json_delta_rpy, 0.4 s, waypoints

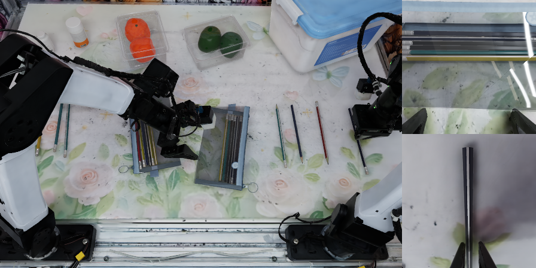R 260 -424 19, 1 0 -100, -2 -100 0, 15. L 245 -9 14, -11 -68 -72, -99 16 0, 90. Camera -119 -8 704, 48 -2 -88, 0 -100 2

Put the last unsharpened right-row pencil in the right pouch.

{"right": {"position": {"x": -3.3, "y": 1.8, "z": -5.6}, "rotation": {"roll": 0.1, "pitch": 0.2, "yaw": 0.0}, "grip": 0.17}, "left": {"position": {"x": -0.1, "y": -0.1, "z": -0.1}}}
